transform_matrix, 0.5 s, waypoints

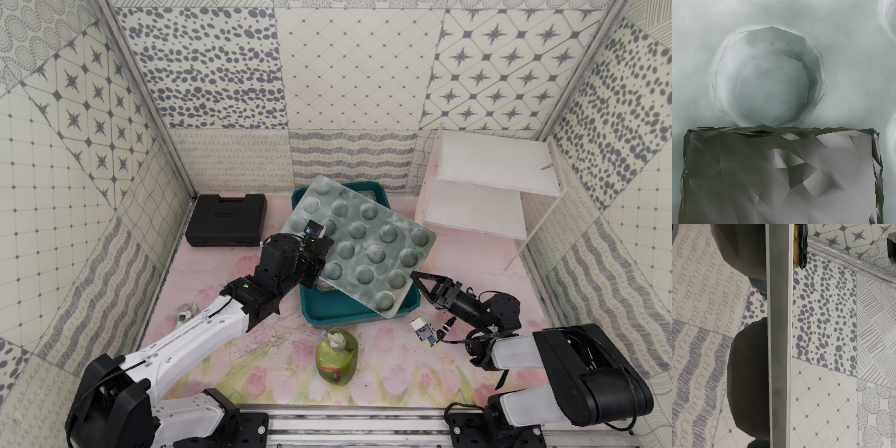R 280 -135 207, 55 83 13, -39 12 91, 4. L 339 108 220, 79 -37 -48, -50 -85 -16, 51. Camera -119 55 884, 64 0 -77, 0 -100 0
right matrix: -0.744 -0.387 0.545 0.280 0.548 0.115 0.829 -0.135 -0.384 0.915 0.126 0.207; gripper: 0.004
left matrix: 0.352 -0.497 0.793 0.339 -0.367 -0.853 -0.372 0.108 0.861 -0.160 -0.483 0.220; gripper: 0.051

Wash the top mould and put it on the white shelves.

right matrix: -0.717 -0.425 0.553 0.279 0.561 0.120 0.819 -0.136 -0.414 0.897 0.153 0.215; gripper: 0.000
left matrix: 0.361 -0.499 0.788 0.295 -0.365 -0.853 -0.373 0.044 0.858 -0.152 -0.490 0.204; gripper: 0.047
